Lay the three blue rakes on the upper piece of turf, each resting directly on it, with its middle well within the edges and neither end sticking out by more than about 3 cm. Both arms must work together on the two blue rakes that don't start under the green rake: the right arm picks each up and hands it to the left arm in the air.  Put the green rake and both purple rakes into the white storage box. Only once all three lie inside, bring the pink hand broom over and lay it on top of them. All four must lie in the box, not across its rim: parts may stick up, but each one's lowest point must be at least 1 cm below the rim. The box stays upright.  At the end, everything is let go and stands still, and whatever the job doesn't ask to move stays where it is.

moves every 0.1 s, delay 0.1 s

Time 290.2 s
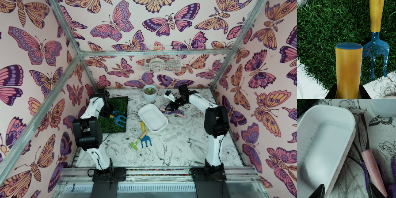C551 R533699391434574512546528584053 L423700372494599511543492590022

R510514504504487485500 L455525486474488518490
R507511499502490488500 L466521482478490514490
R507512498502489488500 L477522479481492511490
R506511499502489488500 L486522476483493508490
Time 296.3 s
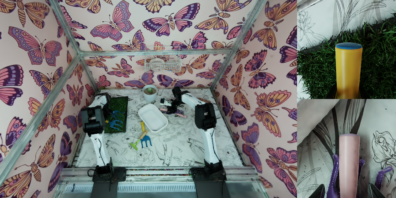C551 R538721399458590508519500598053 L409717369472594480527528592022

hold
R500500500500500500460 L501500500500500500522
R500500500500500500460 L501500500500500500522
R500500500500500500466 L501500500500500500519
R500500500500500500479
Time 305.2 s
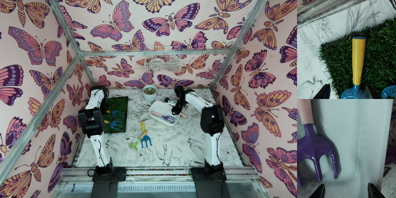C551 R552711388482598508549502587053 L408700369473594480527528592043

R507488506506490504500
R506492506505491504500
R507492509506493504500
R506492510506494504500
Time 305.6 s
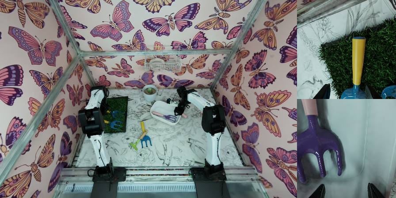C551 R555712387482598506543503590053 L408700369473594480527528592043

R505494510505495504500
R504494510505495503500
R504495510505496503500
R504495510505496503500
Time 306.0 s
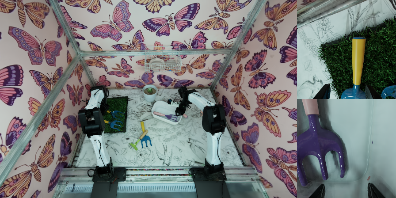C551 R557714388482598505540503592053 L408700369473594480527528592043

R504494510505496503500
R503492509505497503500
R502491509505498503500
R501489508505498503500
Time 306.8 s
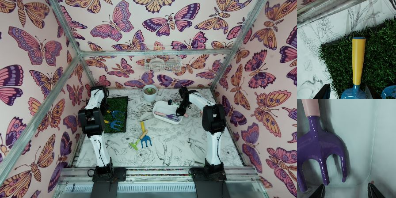C551 R558716389481598505537502593053 L408700369473594480527528592043

R499489506504499503500
R498489505503499503500
R497490504503499502500
R497490503503500502500
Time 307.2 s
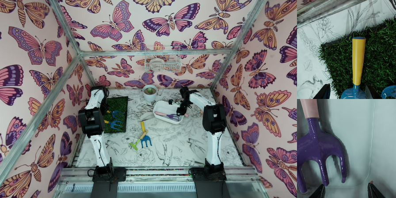C551 R559716389480598506537502593053 L408700369473594480527528592043

R497490503
R497491503
R498493501
R499497500
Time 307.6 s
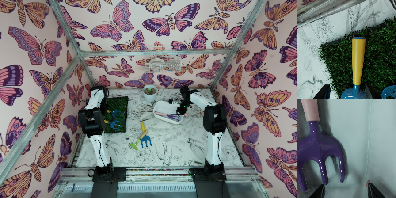C551 R559714390479597508537500593053 L408700369473594480527528592043

R499499500
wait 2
R500495500
R500490500
R500476499
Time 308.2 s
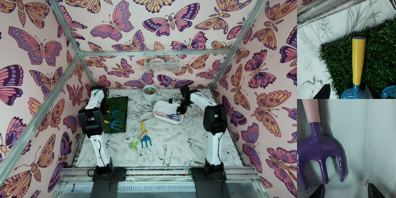C551 R558713390478597509537499593053 L408700369473594480527528592043

R500464498
R488459489502500501500
R476460479504500502500
R467475470503500502500
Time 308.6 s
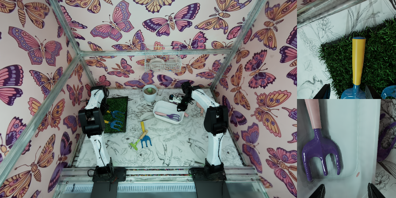C551 R558702392477596514537495593053 L408700369473594480527528592043

R459491467502500502500
R462505473502501502500
R464513478503502502500
R465512482505503502500
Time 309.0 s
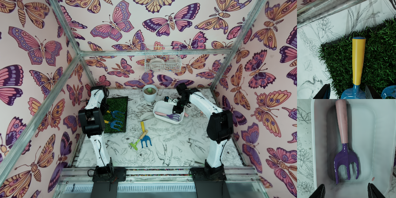C551 R545696381474595516534493594053 L408700369473594480527528592043

R467509486507503502500
R468512489508503502500
R472517492508504502500
R481516497506504501500
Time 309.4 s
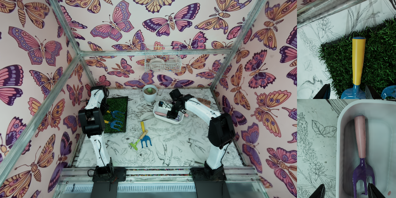C551 R534699373470593520533491594053 L408700369473594480527528592043

R488519502506504500500
R494520506507504500500
R497519505505504500500
R498518505504503499500
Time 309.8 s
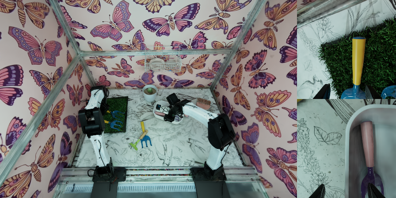C551 R530704372469592523535488593053 L408700369473594480527528592043

R497515507505502500500
R498514505504502499500
R499517502502501498500
R499516503
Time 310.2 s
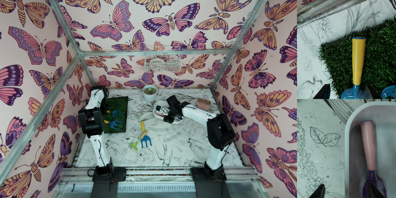C551 R530707372468591526536486592053 L408700369473594480527528592043

R499517502
R500521500
R501523499500501497500
R501524499500501497500
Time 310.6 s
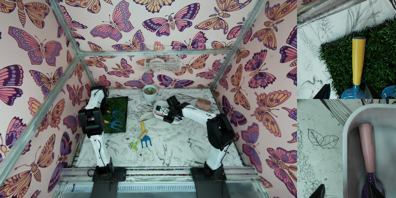C551 R530708373467590528537485592053 L408700369473594480527528592043

R501523499499501497500
R500520500499501497500
R500518500499501497500
R501519499499501496500
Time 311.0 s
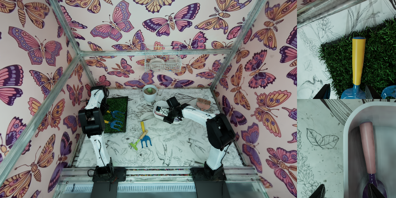C551 R529709373466590529537484592053 L408700369473594480527528592043

R501519499498501496500
R502519498498501496500
R502517498498501496500
R502511498499501498500
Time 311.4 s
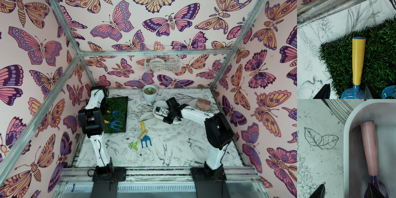C551 R529712373468591528537484592053 L408700369473594480527528592043

R500503500
hold
hold
hold
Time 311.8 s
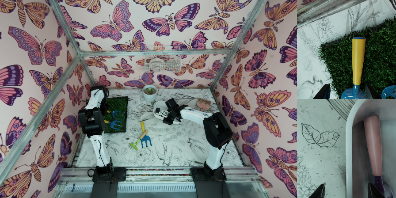C551 R530714373470591528537484591053 L408700369473594480527528592043

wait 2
R500499500500500500495
R500499500500500500495
R500499500500500500490
R500499500500500500490
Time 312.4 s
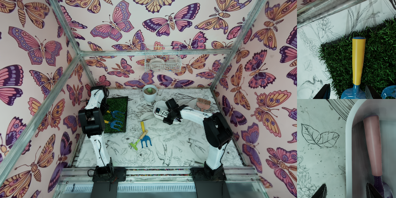C551 R530714373470591528537484591047 L408700369473594480527528592043

R500499500500500500490
R500499500500500500490
R500499500500500500490
R500499500500500500490
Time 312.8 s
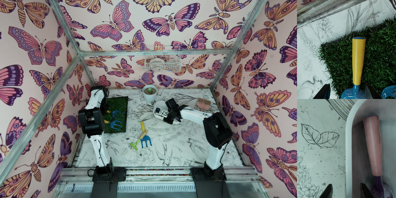C551 R530714373470591528537484591031 L408700369473594480527528592043

R500499500500500500490
R500499500500500500490
R500499500500500500490
R500499500500500500491
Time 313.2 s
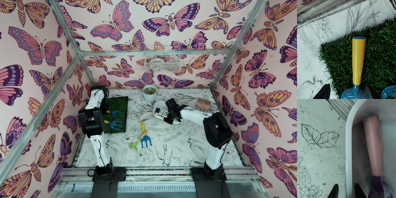C551 R530714373470591528537484591016 L408700369473594480527528592043

R500499500500500500493
R500500500500500500494
R500499500500500500495
hold
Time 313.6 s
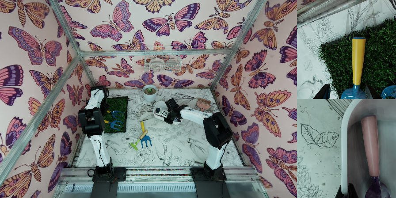C551 R530714373470591528537484591003 L408700369473594480527528592043

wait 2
R495499499500502500505
R490499498499504500500
R481499496499507500500
R475499496500509500500
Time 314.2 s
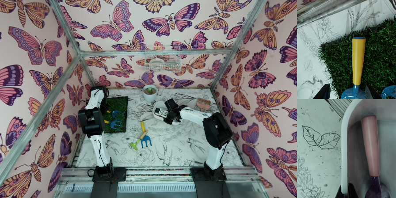C551 R528714372471591528539484591003 L408700369473594480527528592043

R470499498501512500500
R470500500501515500500
R470500502501516500500
R471500503501517501500
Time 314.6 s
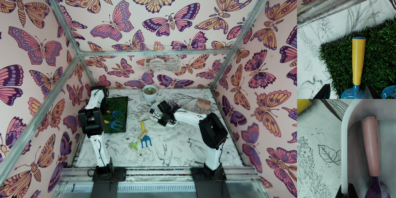C551 R518714369473592530546485587003 L408700369473594480527528592043

R472500503501518500500
R472500502501518500500
R473501502501518500500
R473501502501518500500
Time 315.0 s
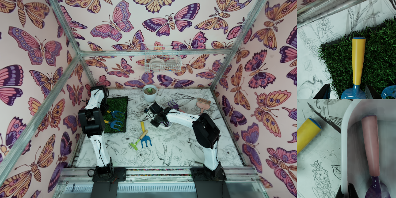C551 R507713367477592533558486580003 L408700369473594480527528592043

R475501502501517500500
R478501503501516499500
R485502503501513499500
R488502504501512499500
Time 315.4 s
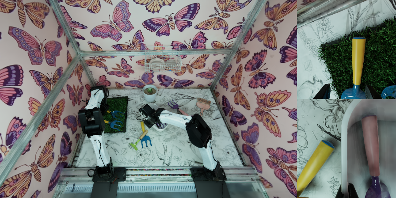C551 R498713366481592536568486572003 L408700369473594480527528592043

R491502504501511499500
R491502504502510498500
R492503503502508498500
R494503503502506498500
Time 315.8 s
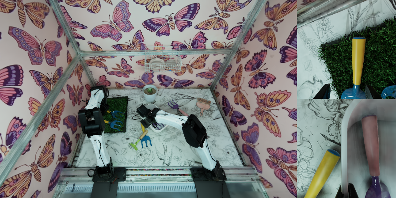C551 R493713366484592537575486565003 L408700369473594480527528592043

R495502504502506499500
R495502504501506499500
R494502504501506499500
R495503504502504498500
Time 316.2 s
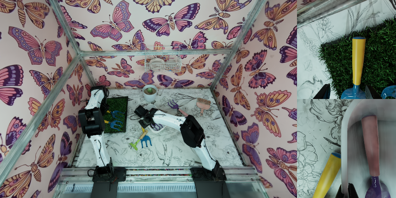C551 R491713366486592537578487562003 L408700369473594480527528592043

R498503503502503498500
R500503504502502498500
R500503504
R500503505
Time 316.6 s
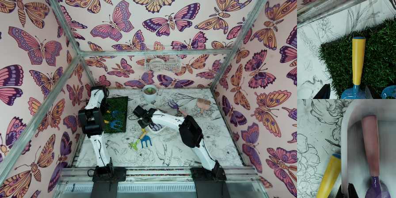C551 R490713365487592538579486560003 L408700369473594480527528592043

R500503505
R501503505
R501502503
R501501502
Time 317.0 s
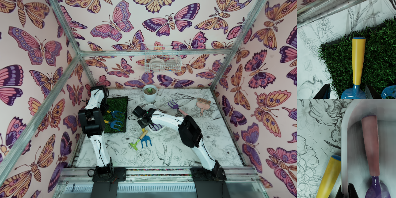C551 R490714366489591539579485559003 L408700369473594480527528592043

R501501502
hold
hold
R500500501500500500540
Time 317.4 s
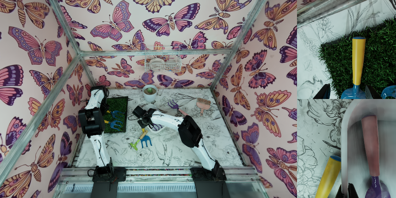C551 R490714366489591539579484559003 L408700369473594480527528592043

R500500501500500500540
R500500501500500501524
hold
hold
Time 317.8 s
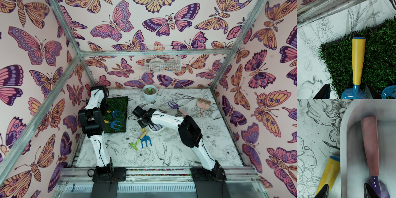C551 R490714367489591539579484559043 L408700369473594480527528592043

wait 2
R501495499
R501490498
R501474498
R501457498
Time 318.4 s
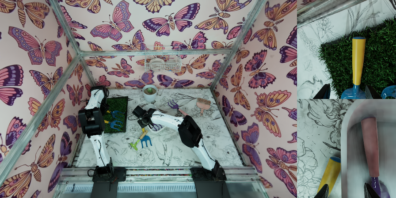C551 R490713367489591540579484559043 L408700369473594480527528592043

R506443502499499500510
R516439502497499500510
R532457503495498498505
R545474506494498498500
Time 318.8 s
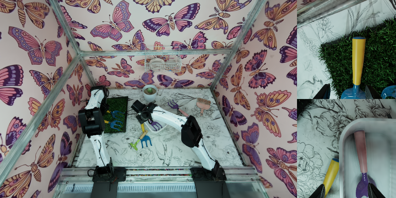C551 R489699369487591540580485559053 L408700369473594480527528592043

R550483508494497498500
R548488509495496500500
R542489509496495501500
R537490509496494502500
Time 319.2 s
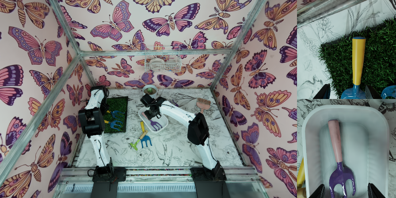C551 R505697374491593535580486558053 L408700369473594480527528592043

R535489511497494504500
R535489512498494504500
R535489511498494504500
R534489512499493504500
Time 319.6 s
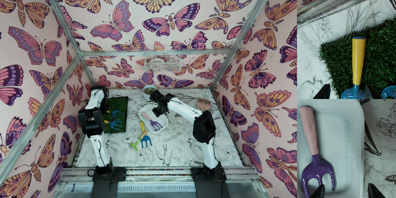C551 R519699380492595531580488559053 L408700369473594480527528592043

R534489512499493504500
R534490511498493504500
R534491511498494504500
R535492510498493504500
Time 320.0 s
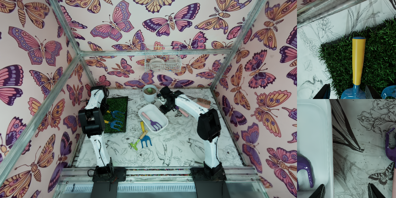C551 R532700386491596528579490560053 L408700369473594480527528592043

R534494509498493503500
R534496509498493503500
R534498509497493503500
R532501508496493503500
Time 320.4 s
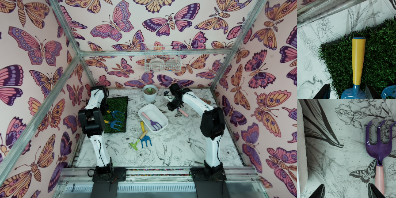C551 R546700392490596526579492561053 L408700369473594480527528592043

R532507508495493503500
R530512509495493503500
R527515508495494503500
R517511504495494502500
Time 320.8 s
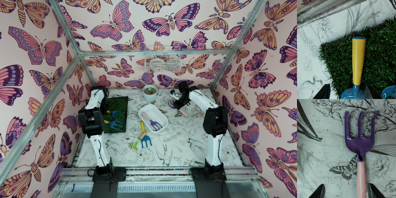C551 R558703396489597523578494562053 L408700369473594480527528592043

R510511502496494503500
R505511501497494503500
R503513500497495503500
R501513500497496503500
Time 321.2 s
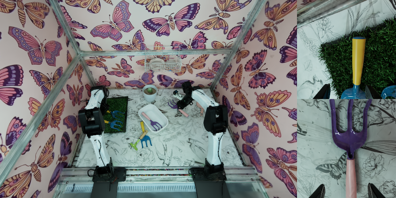C551 R564707398488597521576495564053 L408700369473594480527528592043

R503513500497497503500
R503511500498497503500
R501509500498497503500
R501510499498497503500
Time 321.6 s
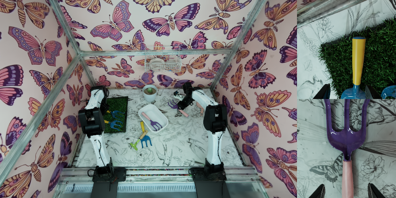C551 R566710400488597520576496565053 L408700369473594480527528592043

R501511498497497503500
R500511497497497503500
R499508496497497503500
R497506495497498503500
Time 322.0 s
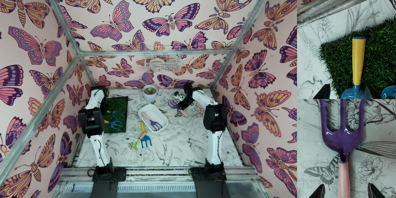C551 R567712401488597520575496566053 L408700369473594480527528592043

R496504495497498503500
R497504495497498503500
R497504495497498503500
R496504495497498503500
R497503495497498503500
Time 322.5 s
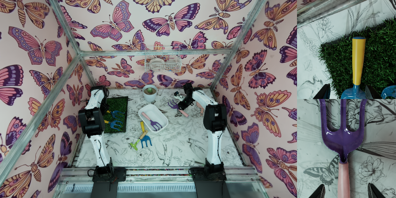C551 R567712401487597519575497566053 L408700369473594480527528592043

R498502496498499502500
R499501497
R500500498
R500500498
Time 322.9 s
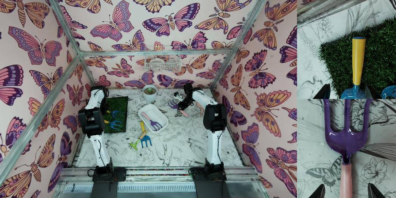C551 R566713400485597518574499567053 L408700369473594480527528592043

hold
hold
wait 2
R504508496
R507515493
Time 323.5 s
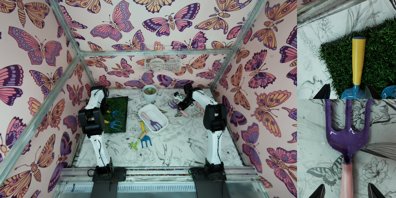C551 R566713400485597517574500567053 L408700369473594480527528592043

R508515493
R505509501504501501500
R501502509507501501500
R498500510507501501500
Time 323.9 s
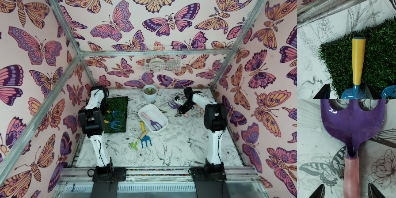C551 R569721395486598512575503566053 L408700369473594480527528592043

R498499509506500501500
R498499508505500501500
R499499507504501501500
R499500506504501501500
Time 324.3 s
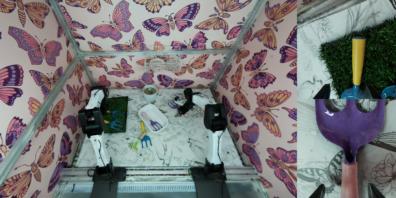C551 R569723396485598514575501566053 L408700369473594480527528592043

R499503505503500501500
R499504504
R499502504
R499501504
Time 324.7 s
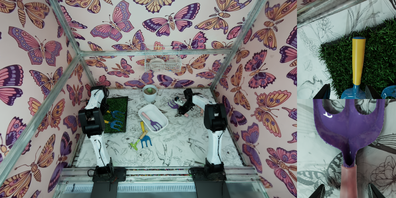C551 R569724397485598516575501566053 L408700369473594480527528592043

R500501503
R500501502
R500501502
R500501502
